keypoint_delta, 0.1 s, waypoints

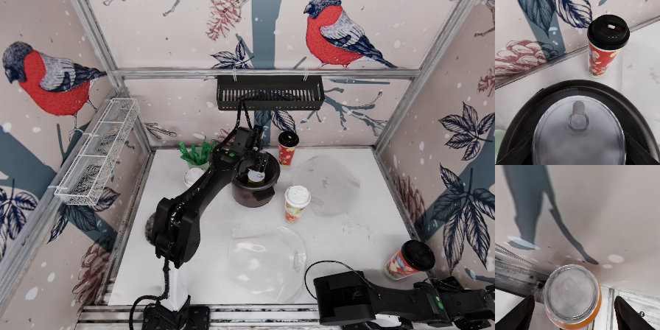R 638 795 141, 82 53 21, 25 -1 -97, 76. L 31 684 601, 33 67 67, 89 0 -45, 74. Camera 908, 0 77 63, 100 0 0

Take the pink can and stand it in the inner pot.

R512505503501500496498503504 L507541507463497521536497484
